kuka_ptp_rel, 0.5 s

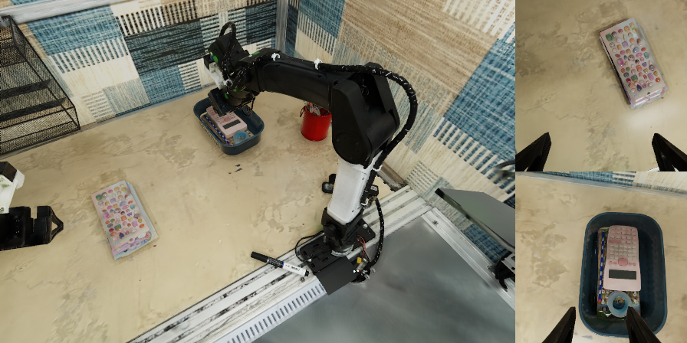R joints 15 96 81 -37 4 4, 437 -204 178, 60 9 -80, 15 -99 0, 49. L joints 1 69 70 -68 9 19, 267 279 204, 38 -15 -91, -35 -94 1, 94. Camera -136 7 701, 51 -28 -81, -49 -87 0

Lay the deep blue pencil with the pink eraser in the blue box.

R: PTP_REL {A1 0.13, A2 -0.10, A3 -0.13, A4 0.02, A5 0.08, A6 0.10}
R: GRIP(49.9)
L: GRIP(93.9)
